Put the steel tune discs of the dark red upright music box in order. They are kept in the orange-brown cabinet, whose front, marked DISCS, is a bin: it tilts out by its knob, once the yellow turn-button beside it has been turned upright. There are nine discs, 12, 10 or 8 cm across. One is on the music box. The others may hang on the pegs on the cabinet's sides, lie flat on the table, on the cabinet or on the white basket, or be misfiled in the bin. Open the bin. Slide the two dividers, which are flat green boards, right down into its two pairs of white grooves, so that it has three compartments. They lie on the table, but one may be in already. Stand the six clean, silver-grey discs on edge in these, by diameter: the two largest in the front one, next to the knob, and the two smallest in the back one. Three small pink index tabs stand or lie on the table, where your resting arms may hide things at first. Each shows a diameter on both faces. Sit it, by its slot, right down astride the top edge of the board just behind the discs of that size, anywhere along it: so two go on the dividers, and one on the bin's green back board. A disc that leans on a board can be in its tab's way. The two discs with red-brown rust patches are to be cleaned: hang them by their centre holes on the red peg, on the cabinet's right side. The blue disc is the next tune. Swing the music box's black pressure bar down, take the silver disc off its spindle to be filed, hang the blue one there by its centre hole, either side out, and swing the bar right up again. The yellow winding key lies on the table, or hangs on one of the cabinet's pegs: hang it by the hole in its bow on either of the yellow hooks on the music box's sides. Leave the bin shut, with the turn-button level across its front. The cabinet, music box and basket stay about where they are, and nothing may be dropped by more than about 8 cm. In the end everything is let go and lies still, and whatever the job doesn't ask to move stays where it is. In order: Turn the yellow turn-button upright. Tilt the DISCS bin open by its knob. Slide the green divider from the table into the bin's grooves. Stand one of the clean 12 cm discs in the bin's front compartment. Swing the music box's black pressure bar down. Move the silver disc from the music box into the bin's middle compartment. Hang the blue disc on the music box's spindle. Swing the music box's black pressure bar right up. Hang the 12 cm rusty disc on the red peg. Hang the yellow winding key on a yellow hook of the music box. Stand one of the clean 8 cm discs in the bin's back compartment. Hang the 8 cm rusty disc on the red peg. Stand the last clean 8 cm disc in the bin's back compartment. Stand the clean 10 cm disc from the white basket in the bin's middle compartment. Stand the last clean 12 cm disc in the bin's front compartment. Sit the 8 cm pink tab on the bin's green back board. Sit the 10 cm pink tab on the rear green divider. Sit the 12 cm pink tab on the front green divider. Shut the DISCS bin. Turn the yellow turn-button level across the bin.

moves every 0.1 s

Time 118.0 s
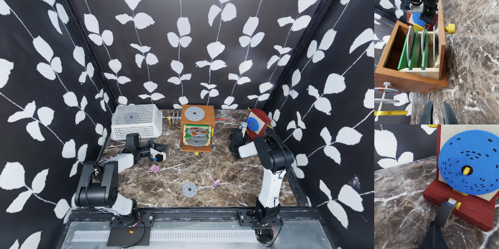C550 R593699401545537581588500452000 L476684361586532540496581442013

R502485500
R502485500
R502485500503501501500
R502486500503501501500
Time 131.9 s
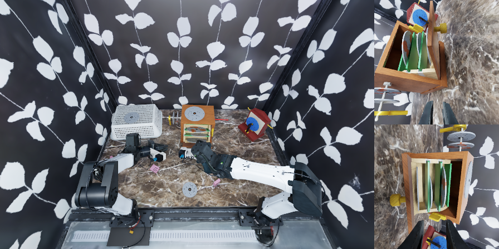C550 R518666359487550586501414550031 L476684361586532540496581442013

R502500533491498501500
R501495538493498503500
R499494537494498503500
R496500530495497502500
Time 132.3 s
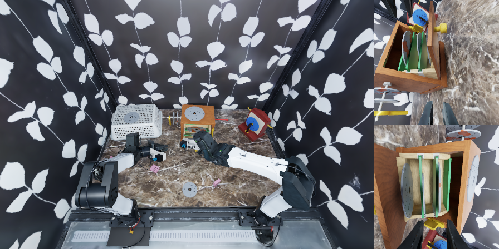C550 R520667371489555582504417556032 L476684361586532540496581442013

R494504525496497501500
R495505518498497500500
R495503515499497500500
R495496511501497502500
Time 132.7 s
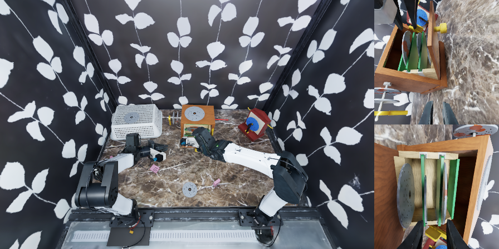C550 R520672375490560580501420560032 L476684361586532540496581442013

R495490510502498503500
R495487508502498503500
R496488508502498503500
R496488508502498503500
